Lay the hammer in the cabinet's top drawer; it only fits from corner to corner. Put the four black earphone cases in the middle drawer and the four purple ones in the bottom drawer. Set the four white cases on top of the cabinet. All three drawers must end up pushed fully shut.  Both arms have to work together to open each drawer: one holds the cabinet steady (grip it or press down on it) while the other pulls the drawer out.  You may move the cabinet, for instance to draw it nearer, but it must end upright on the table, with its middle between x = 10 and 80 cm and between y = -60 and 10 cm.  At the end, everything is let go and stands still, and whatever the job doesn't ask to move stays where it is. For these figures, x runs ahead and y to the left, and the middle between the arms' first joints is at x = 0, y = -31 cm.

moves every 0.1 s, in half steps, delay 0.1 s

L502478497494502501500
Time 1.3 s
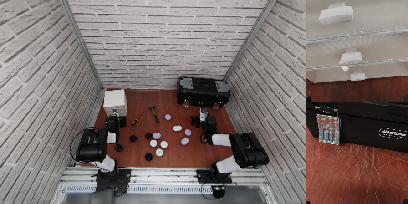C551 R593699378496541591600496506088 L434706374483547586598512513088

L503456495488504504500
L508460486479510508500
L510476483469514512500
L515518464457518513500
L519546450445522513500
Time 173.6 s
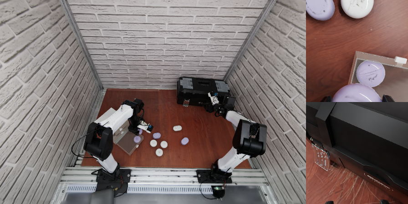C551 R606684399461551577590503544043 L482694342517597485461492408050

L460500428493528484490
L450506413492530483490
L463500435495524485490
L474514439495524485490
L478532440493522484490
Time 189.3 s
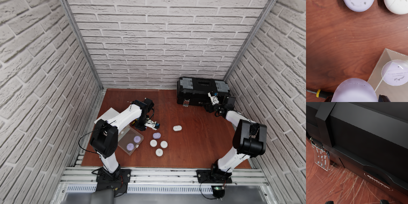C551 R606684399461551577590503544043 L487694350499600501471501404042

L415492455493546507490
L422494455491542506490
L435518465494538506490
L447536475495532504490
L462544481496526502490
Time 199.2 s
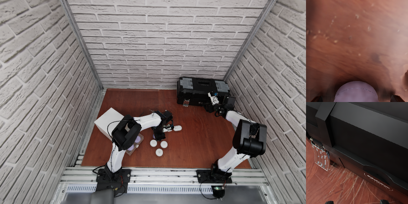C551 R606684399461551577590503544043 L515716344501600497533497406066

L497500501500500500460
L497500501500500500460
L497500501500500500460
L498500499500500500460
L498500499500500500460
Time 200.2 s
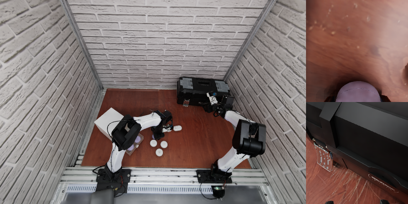C551 R602685399460552576589503545043 L513715344498600495534496406043

R422514490491498499500 L473408509508520495490
R417516486491498499500 L456410506508526495490
R442506490 L468428506508522495490
R444502489497500498500 L458444503507528497490
R440500487497500498500 L450456497504532500490
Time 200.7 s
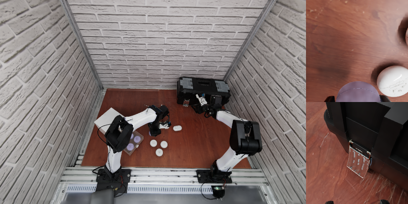C551 R585689397456556570587506550043 L507703345499600496526496404043

R424502482497498498500 L435458495504538500490
R438496483 L452460498507530500490
R442494480499500497500 L453460497507532500490
R443492479501500498500 L450464493507536500490
R429494475499498497500 L439464488506540501490
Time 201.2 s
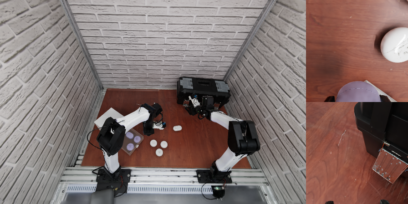C551 R572692394454560565585507553043 L497699344498600495511496401043

R443492479 L452466494507532500490
R446492476501500498500 L455466493507534500490
R445496471501502498500 L453470488506536501490
R429498463499500497500 L441472482505540503490
R443492474 L453472488506532501490
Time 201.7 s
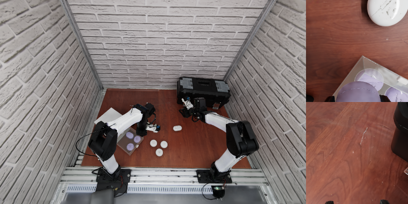C551 R559694388453563561583507556043 L487696341497600496493495400043

R450488474503500499500 L455472486506534501490
R451492470503502499500 L455476482504536500490
R438494460501500498500 L443478474503540502490
R447490467 L458478481503532502490
R452488468503500499500 L469480486504528500490
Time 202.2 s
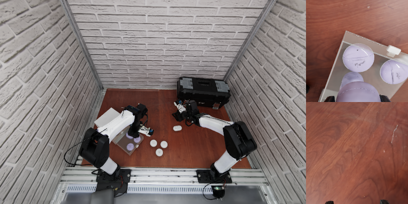C551 R545696381451566557580507560043 L477694338496600496476495403043

R453490462503502499500 L476484490504526500490
R443494451503500499500 L472488485503524502490
R452492459 L479484489504520500490
R458490462504500500500 L479484489504520500490
R459488460506502499500 L477484488504520500490
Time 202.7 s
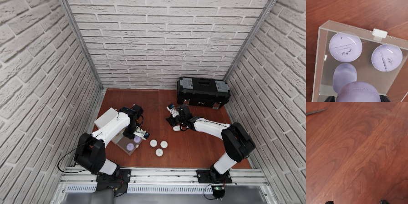C551 R534698372449568553577507563043 L472693335495600497465495406043

R447490449506500499500 L473486483503520502490
R455488458 L480486487503518502490
R462488458506502501500 L480488487503518502490
R464488455506502501500 L478492486503520502490
R454490441506500501500 L473494483503520502490
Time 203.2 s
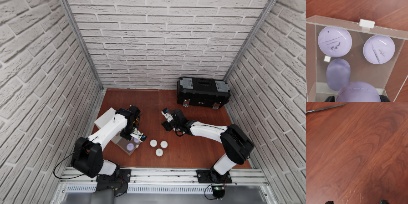C551 R526699364449569552575506566043 L469693333494600497458495409042

R463486456505500503500 L480490487503518502490
R468486457507502504500 L480490490504518500490
R468486452508502502500 L480492487503520502490
R460488435508500502500 L474494484503520502490
R468484452507500504500 L483492490503518502490
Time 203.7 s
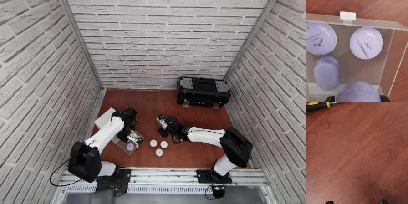C551 R516700351448570549572504570043 L464694330493600496450493414042

R476484455507502504500 L484502495504514500490
R477484450509502505500 L487514499504512500490
R469486432510500504500 L486522501504512500490
R474484447507500504500 L492512509507510500490
R481484451509502505500 L493510515510510499490
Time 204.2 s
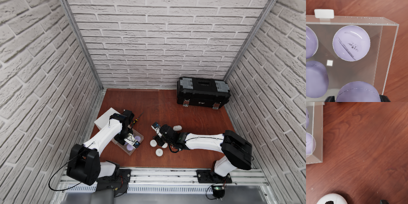C551 R509701337446570547567503574043 L461698327492600494445491417042

R485484448507504507500 L492514514510510499490
R481484432509502505500 L487522510509510501490
R483482447507502507500 L491514511509508501490
R488482450509502508500 L494516517510508499490
R493484446509502508500 L494520522510506499490
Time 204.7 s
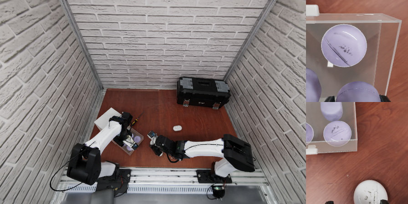C551 R504701324443569545564502577043 L459703326492599494443490418042

R490484433509500508500 L492528521510506499490
R489482446506500509500 L496524518507506500490
R494480461508504510500 L497520520507506500490
R500480469508506510500 L497516520507504500490
R501482468506504509500 L497516517507504500490
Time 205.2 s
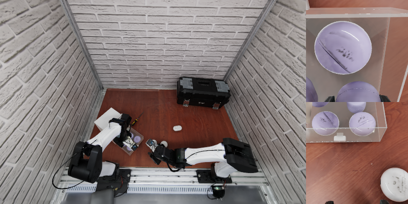C551 R502702313441567545561501579043 L458708327492600495442492419042

R501480472506504509500 L496514514507504500490
R501480479506504509500 L497510512506504501490
R502482482506504509500 L499506513506504501490
R502484485505504508500 L499504513504504500490
R501482487505504508500 L498506511504504500490
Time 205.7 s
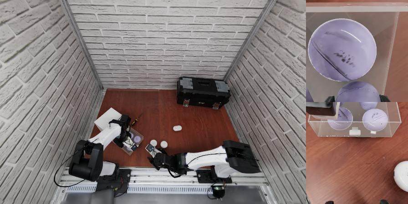C551 R502702306440566545559500580043 L457711328493600497442493419042

R501482487505504508500 L496506510504504500490
R501482487505504508500 L498506508504504500490
R502484492505504508500 L499502509504504500490
R506484499505506508500 L499500509504504500490
R505484503505506508500 L499498509
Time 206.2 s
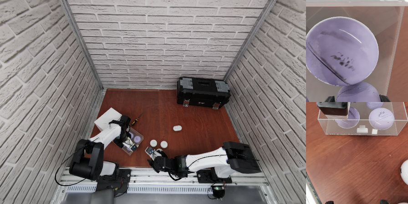C551 R501701302439565545559500581043 L456713328493600497442493419042

R502482504505504508500 L500498507
R501482503503504507500 L500496507
R502482501503504507500 L500496507
R502486501504504505500 L501496506
R502492501 L501496506
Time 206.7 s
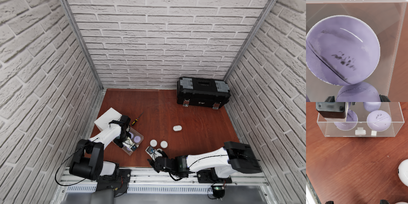C551 R502700302438563546560500580043 L456713329493600498442494419042

L501496506
L500496504
L500496504
L501496503
L502496504
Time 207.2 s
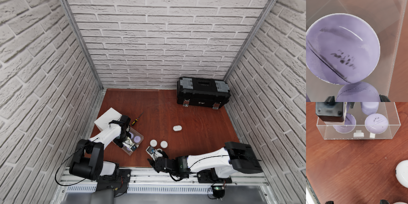C551 R502699303438562548561500579043 L456713329492600498441494419042

L502498504
L501498503
L501498503
L501498503
L501498503
L501498503
L501498503500500500514
L501498503500500500508
L501498503500500500507
hold
L499502494
L498500496
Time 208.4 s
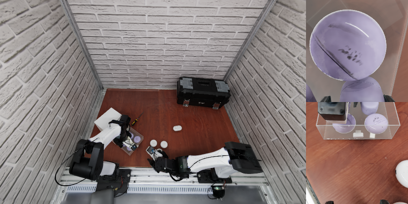C551 R502699303438562548561500579043 L456713330493600499441495419050

L498502496
L502472489
L503442483
L503434483
L504426474
L502428462494498501500
L503422457492498502500
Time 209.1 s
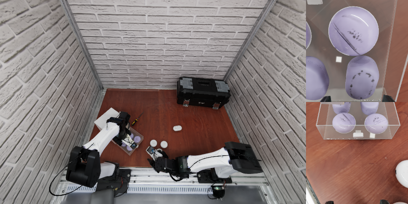C551 R502699303438562548561500579043 L457702330493600502440498420050

L505414465493496500500
L506412471490494501500
L505428473490494501500
R479514515 L514448497489490498500
R457528532498500499500 L519466519488486497500
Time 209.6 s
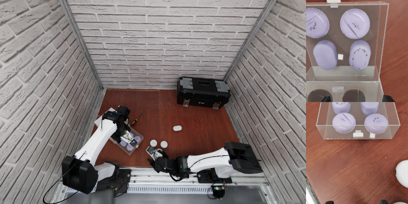C551 R502699303438562548561500579043 L459684328493600504441499419050

R444534541 L525474536487484494500
R432528550497498501500 L530484551491484492500
R422518551 L532490555492484490500
R414518553500496504500 L534496563492482490500
R434514539 L527500547494484491500
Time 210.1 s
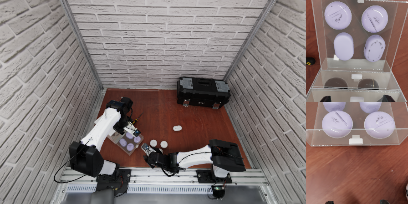C551 R493708310441565547562499579043 L463679339495600499448497415050

R440512536 L529504553495484490500
R445512536 L530506558495482490500
R436514543 L534508575496480488500
R436514547503498507500 L533518579493478489500
R436510547506496509500 L532522578493478489500
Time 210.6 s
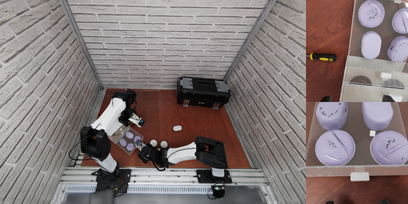C551 R483712317440565546561500579043 L468679352499600497455497411050

R434504546507496511500 L531524580494478487500
R425500553515496521500 L528524569496480488500
R419496558522498530500 L524526557495482490500
R427490554522498532500 L518522539496486491500
R424484559522500530500 L514516523495490492500
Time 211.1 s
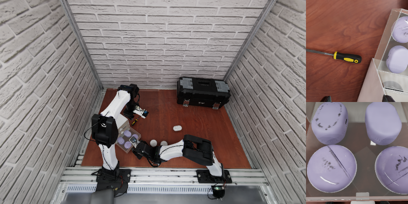C551 R473716324436560548560500580043 L472683366503600496464497407050

R422486562519500526500 L508510510497494493500
R427488561515500521500 L507508507497496493500
R433492560512500515500 L507508504496496495500
R434494558508500510500 L506508506498496496500
R442496549506500506500 L505508503498496496500
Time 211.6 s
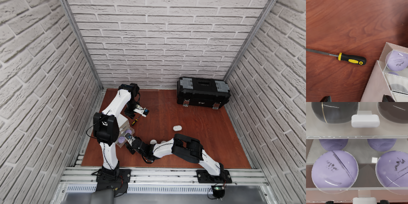C551 R458715334428544554560501580043 L473683368505600495467497406050

R456500541 L503510502
R472506530 L503508502
R479514527 L502506501
R486518522 L502504501
R492518516
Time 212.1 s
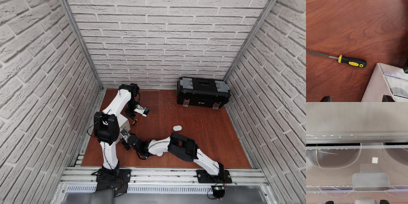C551 R450712339427540555560502580043 L474684369506600494468496405050

R509500505499498494500
R517482499499500494500
R521452496499500494500
R517420499
R507408507
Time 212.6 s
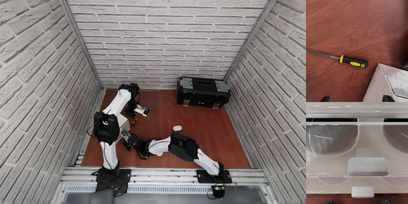C551 R453713338428545554560501580043 L474684369507600495469497405050

R500412512
R496434514
R496456514
R490462517
R485464521
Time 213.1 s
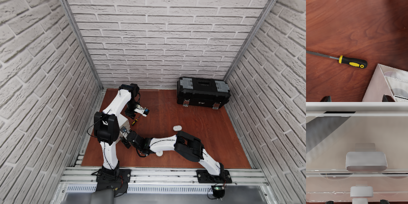C551 R453703339428545554560501580043 L474685369507600494469497405050

R482466522 L502502508500500500500
R486474519 L503504514498498499500
R491488515 L505506519
R493498515 L507506523499496497500
R491498515 L505504522
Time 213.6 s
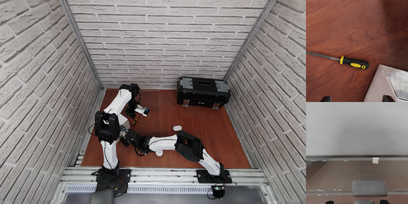C551 R450699339428543554560501580043 L474686370506600493469496405050

R490498517 L505502522500494496500
R490502517 L505500522502494497500
R492506516 L506500518
R492506516 L506498513
R492506516 L504496512
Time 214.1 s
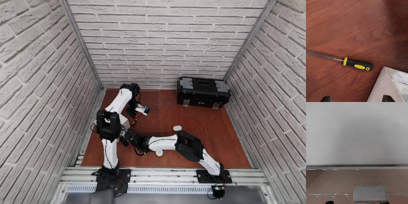C551 R450698339428543554560501580043 L474687372507599493471495404050

R492506516 L504494512
R495506516 L504496512
R497504512 L504496509
R499502509 L502500504
R500498507
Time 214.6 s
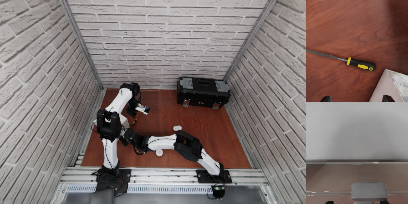C551 R449700341428544553560501580043 L475687373508599494472496404050

R500496504
R501496503
R501496503
R501496503
R501496503
R501496503
R501496503
R501496503
R501496503
R501496503
R521486485 L500500500500500500523
R544476466 L500500500500500500523
R557472457 L500500500500500500512
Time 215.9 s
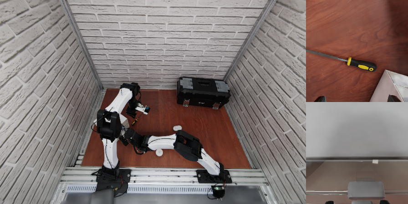C551 R449700341428543554560501580043 L475687373508599494472496404060

R561446446
R556420443500498507500
R561416432500498507500
R543436437499496506500
R551450452498498503500
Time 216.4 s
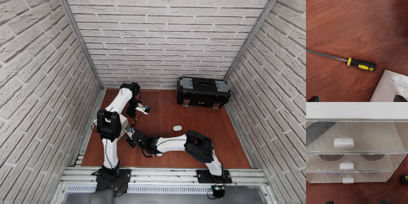C551 R463694336429544555561499579043 L475687373508599494472496404072

R563460466
R570470470496500495500
R571464495496502495500
R572468516496502495500
R582484531495502490500
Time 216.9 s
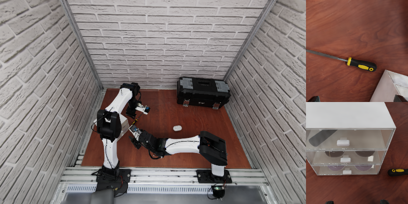C551 R471686333428542555561500579043 L475687373508599494472496404072

R564500518494500487500
R562502510494496487500
R567502506494494487500
R578500510492494486500
R562496506493494489500
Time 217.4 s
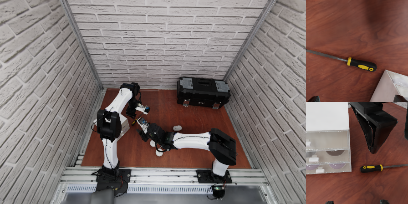C551 R485682344433544560566499575043 L475687373508599494472496404072

R564496502493494489500
R569506495493494489500
R583510499491494488500
R564508495493494489500
R565506493492494490500
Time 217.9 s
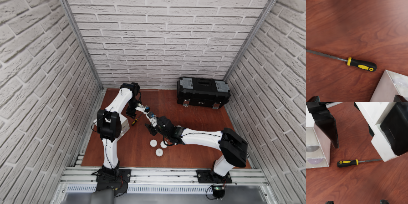C551 R498679353436545562569498572043 L475687373508599494472496404072

R568508488490494489500
R585512489488494488500
R567510487490494489500
R567512483492494490500
R571518476490492489500
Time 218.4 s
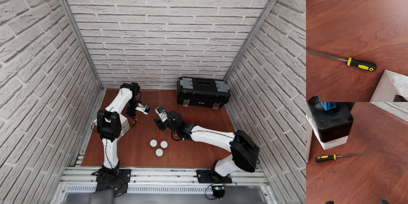C551 R512676359440547565572497569043 L475687373508599494472496404072

R586522475487492490500
R566516477489494491500
R562516472488494493500
R565522467488492493500
R583528464486494492500
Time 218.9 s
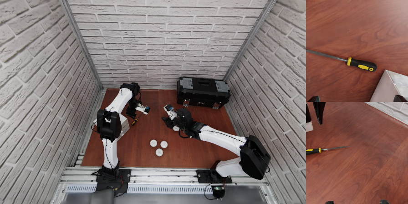C551 R526675361442548565573496568043 L475687373508599494472496404072

R567526468488494493500
R556524478487492494500
R553530490487492494500
R560532497485494493500
R559530511486496496500 L520504487
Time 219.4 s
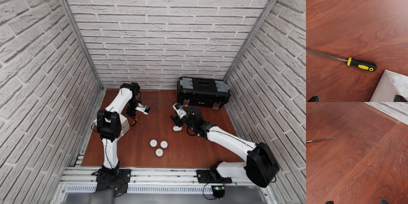C551 R541675365446550568576496564043 L475687373508599494472496404072

R545528518488494497500 L542510474
R539526529487492499500 L557516460500496500500
R517520518488490500500 L550510460
R517512518492490502500 L550500458504494498500
R523510519493492503500 L552492454507492497500
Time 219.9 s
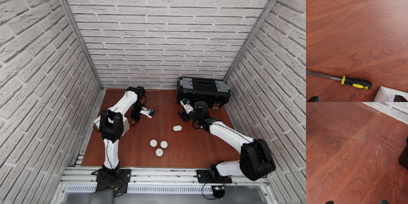C551 R554678376450553569580497560043 L483692369507599491472493404072

R533514530492492505500 L562496442507492497500
R524512522493494503500 L553494453507494497500
R523508519495492504500 L549498450507494497500
R527504521497492505500 L545502446507492497500
R536504529497492505500 L550506434505492496500
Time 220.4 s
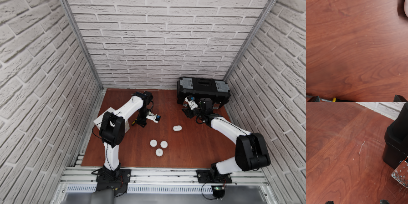C551 R564680384452554569582498558043 L493694360508599491474494404072

R528506520497492505500 L542500446508494495500
R524508515497492505500 L540502447508492495500
R528508515498492508500 L538506441506490494500
R536508522498492508500 L538510434506490494500
R530506516499492506500 L535504444506494494500
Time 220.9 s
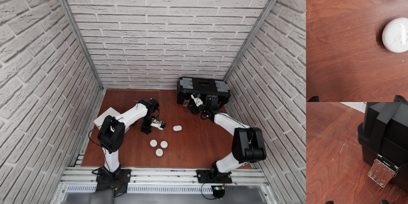C551 R577682393454553571584499554043 L501698348508599492477494403072

R519506507499490506500 L528502451506492494500
R509504501499490506500 L520500460506492494500
R507504500498490508500 L515502457505494496500
R507506500498492508500 L514500462505496496500
R499504497499490506500 L510498469505496496500
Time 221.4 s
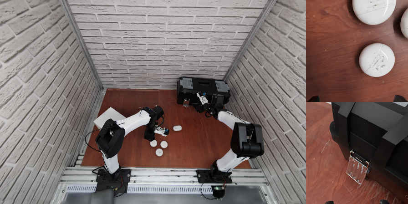C551 R587683398455552573585499552043 L505701338509599492479494402072

R493504493497490505500 L509496475505496496500
R490502494497490505500 L506496475505496496500
R490502494496492507500 L506496475505498496500
R493506493496492507500 L505496477505498496500
R493508493496492507500 L505496477
